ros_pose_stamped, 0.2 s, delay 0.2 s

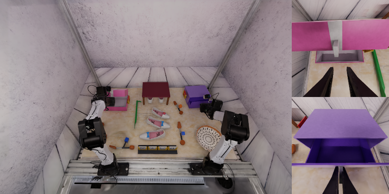R 479 -405 68, 82 5 -57, 7 -100 0, 7. L 461 372 157, 63 -2 -78, -3 -100 0, 30. Camera -139 71 902, 65 2 -76, 0 -100 -2
right_pose: {position: {x: 0.4785, y: -0.4047, z: 0.0681}, orientation: {x: -0.886, y: -0.029, z: -0.462, w: 0.015}}
right_gripper: {position: 0.0070}
left_pose: {position: {x: 0.4606, y: 0.3720, z: 0.1566}, orientation: {x: 0.943, y: -0.013, z: 0.333, w: 0.006}}
left_gripper: {position: 0.0296}

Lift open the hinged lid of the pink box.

right_pose: {position: {x: 0.4187, y: -0.4074, z: 0.0652}, orientation: {x: -0.890, y: -0.029, z: -0.455, w: 0.015}}
right_gripper: {position: 0.0000}
left_pose: {position: {x: 0.4669, y: 0.3763, z: 0.1325}, orientation: {x: 0.893, y: -0.020, z: 0.449, w: 0.009}}
left_gripper: {position: 0.0295}
